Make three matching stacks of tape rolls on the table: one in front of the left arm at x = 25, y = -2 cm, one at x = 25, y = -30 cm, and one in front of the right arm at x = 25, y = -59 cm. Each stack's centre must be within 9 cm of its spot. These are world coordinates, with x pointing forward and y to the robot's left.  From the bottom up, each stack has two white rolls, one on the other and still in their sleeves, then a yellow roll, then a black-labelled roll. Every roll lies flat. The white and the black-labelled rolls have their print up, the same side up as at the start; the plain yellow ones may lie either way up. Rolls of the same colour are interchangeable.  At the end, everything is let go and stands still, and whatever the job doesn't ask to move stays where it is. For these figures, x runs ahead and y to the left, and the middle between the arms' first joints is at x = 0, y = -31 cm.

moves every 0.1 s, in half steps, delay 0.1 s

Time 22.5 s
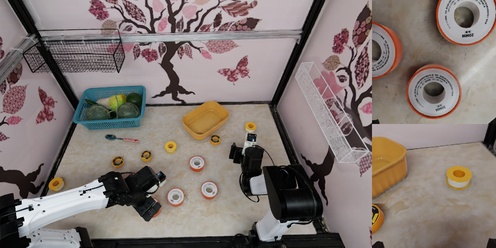C550 R564700382509531595599505489089 L465701319518596521571502430088

L494506492
L495506494
L496504495
L496502495
L496500498
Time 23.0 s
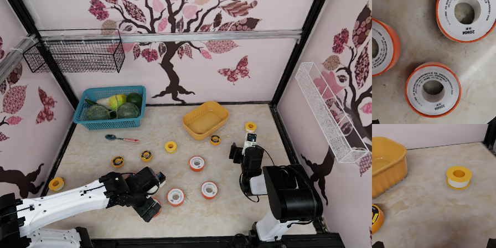C550 R564700382509531595599505489089 L464701318517597520571502430088

L496500498
hold
hold
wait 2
L501524504
L502550509
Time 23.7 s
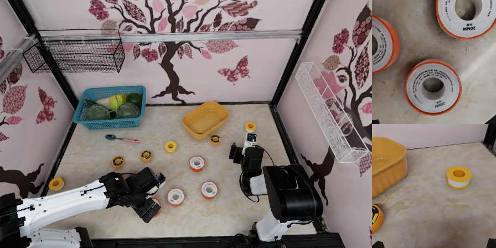C550 R564700382509531595599505489089 L464702317516597519571502430088

L504566512
L515566516
L523550523507502492500
L525540523507502490500
L523528523507502490500
